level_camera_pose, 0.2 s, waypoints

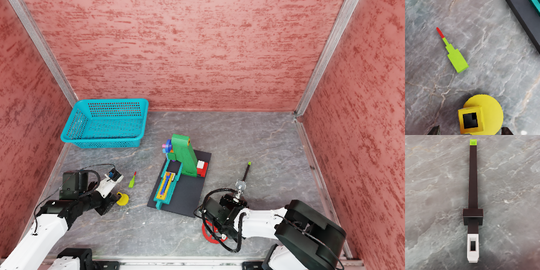R 139 837 371, 33 54 77, 92 0 -39, 32. L -316 790 364, 30 77 56, 77 15 -62, 44. Camera 882, 1 78 63, 100 -1 0
R535709343533554577592500461032 L421697341530577556577515438044

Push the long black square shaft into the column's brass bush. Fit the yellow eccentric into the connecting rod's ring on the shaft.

L419698338528583549581507442043
